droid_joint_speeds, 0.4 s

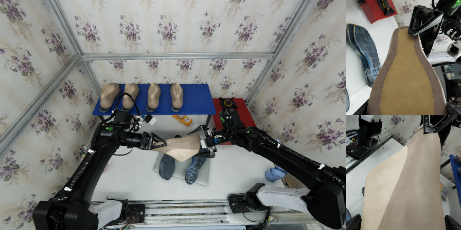R joints 26 74 54 -24 -58 -70, 210 -34 244, -4 93 -36, 83 23 50, 94. L joints -11 74 64 -60 69 3, 209 104 270, -4 -94 -34, -43 -29 85, 75. Camera -74 83 789, 64 -6 -76, -8 -100 1

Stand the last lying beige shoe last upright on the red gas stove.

[-0.01, 0.00, 0.02, -0.03, -0.02, -0.03, 0.00, 0.00, 0.00, -0.01, -0.02, 0.00, -0.01, 0.64]
